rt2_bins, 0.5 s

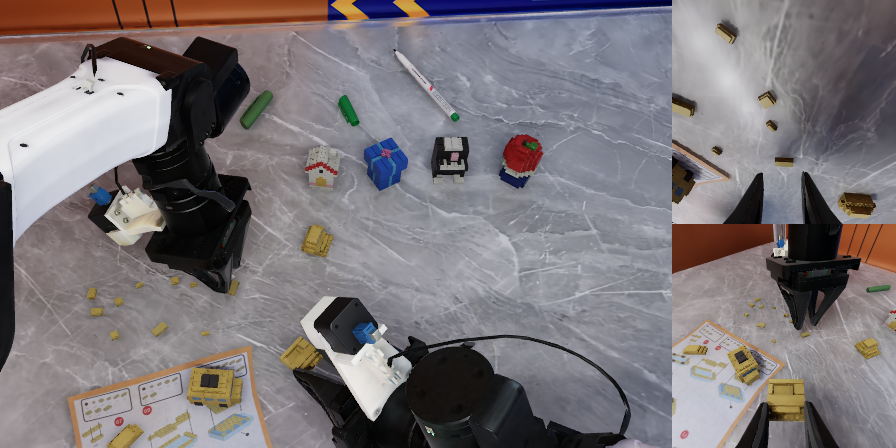R 238 18 86, 58 70 -42, 77 -64 0, 26. L 363 114 34, -13 -18 -98, 95 -30 -7, 28. Camera -13 17 703, 54 -2 -84, -1 -100 2

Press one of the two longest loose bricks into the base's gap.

0 128 128 128 128 128 128 255 127 127 124 128 128 128 178
